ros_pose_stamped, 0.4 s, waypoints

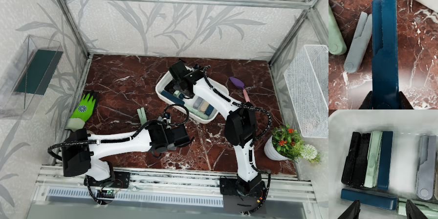R 436 -35 126, 50 -6 -86, -41 -90 -18, 55. L 168 51 116, 43 -6 -90, -4 -100 5, 31. Camera -134 45 950, 47 2 -88, 6 -100 1
right_pose: {position: {x: 0.4357, y: -0.0355, z: 0.1261}, orientation: {x: -0.939, y: 0.226, z: -0.259, w: 0.032}}
right_gripper: {position: 0.0545}
left_pose: {position: {x: 0.1679, y: 0.0510, z: 0.1155}, orientation: {x: 0.975, y: -0.015, z: 0.220, w: 0.029}}
left_gripper: {position: 0.0314}

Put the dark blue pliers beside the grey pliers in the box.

right_pose: {position: {x: 0.3697, y: 0.0021, z: 0.1977}, orientation: {x: -0.951, y: 0.040, z: -0.169, w: 0.257}}
right_gripper: {position: 0.0560}
left_pose: {position: {x: 0.2866, y: 0.0366, z: 0.1606}, orientation: {x: 0.914, y: 0.071, z: 0.229, w: 0.329}}
left_gripper: {position: 0.0181}
